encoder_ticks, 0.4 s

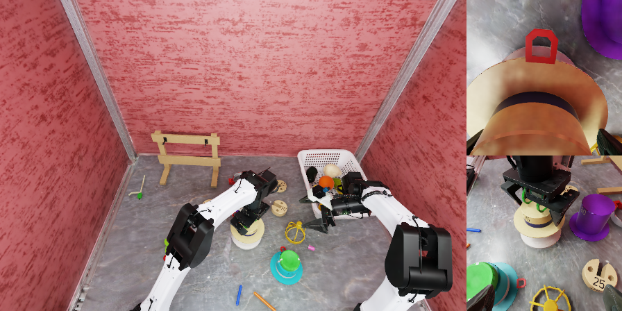R joints -5 100 74 -63 -61 -87, 324 -182 174, 8 87 -49, 99 -10 -2, 90. L joints -42 131 118 -77 0 -91, 326 4 88, 1 0 -100, 75 -67 1, 91. Camera -97 72 888, 69 0 -72, 1 -100 2
1996,3184,2887,1334,1352,1055,90,1565,3534,3388,1177,2047,1013,91

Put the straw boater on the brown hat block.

1996,3184,2887,1334,1352,1055,91,1565,3532,3397,1157,2049,1014,91
